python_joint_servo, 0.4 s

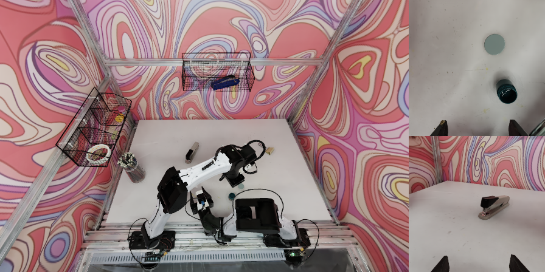R joints 85 127 46 79 64 1, 188 103 88, 94 34 -1, 34 -94 2, 59. L joints -59 120 111 -73 -3 3, 232 -68 123, 10 -10 -99, -88 -48 -4, 54. Camera -124 67 892, 64 -1 -77, -1 -100 0
right.servo_j([1.488, 2.214, 0.807, 1.370, 1.125, 0.013])
right.gripper.move(0.059)
left.servo_j([-1.033, 2.089, 1.946, -1.280, -0.047, 0.057])
left.gripper.move(0.054)

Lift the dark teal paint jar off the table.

right.gripper.move(0.060)
left.servo_j([-1.131, 2.151, 1.842, -1.240, -0.017, 0.004])
